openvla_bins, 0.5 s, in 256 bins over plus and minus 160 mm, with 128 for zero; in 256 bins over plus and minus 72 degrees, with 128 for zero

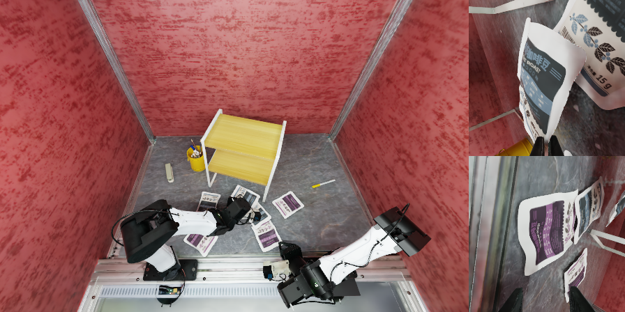R 187 361 732, -24 -9 97, -25 -96 -15, 35. L 16 207 860, 23 -19 95, -21 95 24, 2. Camera 863, -1 -64 -77

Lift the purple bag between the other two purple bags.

128 128 128 128 128 128 99 128 128 128 129 128 128 0
